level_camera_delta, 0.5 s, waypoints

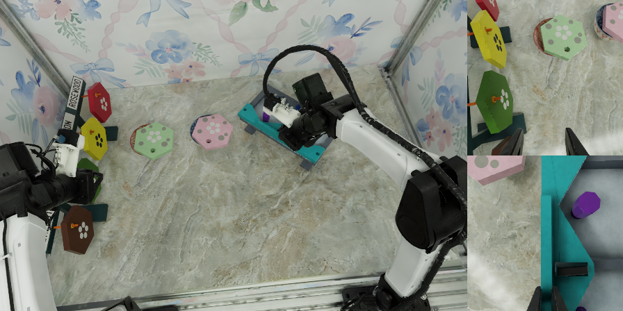R 122 723 440, -37 88 29, 62 0 78, 9. L -341 626 278, 12 79 60, 99 -5 -13, 38. Camera 853, -2 88 47, 100 2 0

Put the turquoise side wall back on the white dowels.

R500518500500500500491 L500500500500500500501
